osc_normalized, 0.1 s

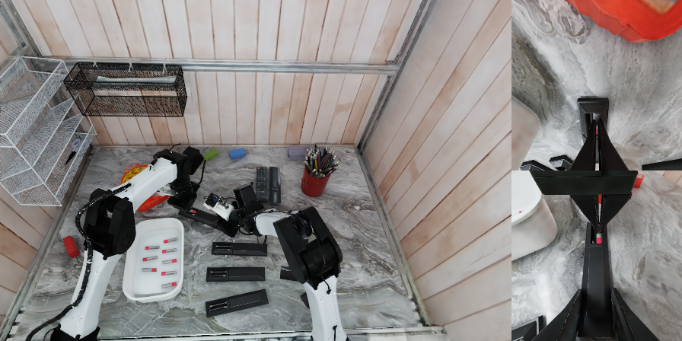R 401 17 20, 27 72 -64, 94 -35 1, 40. L 444 121 27, 1 -1 -100, 94 -35 1, 3. Camera -86 -97 879, 64 -1 -77, 2 -100 3

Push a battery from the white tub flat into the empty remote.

[0.000, 0.000, 0.000, 0.000, 0.000, 0.000, 0.40, 0.007, -0.003, 0.057, -0.005, -0.014, 0.000, 0.94]
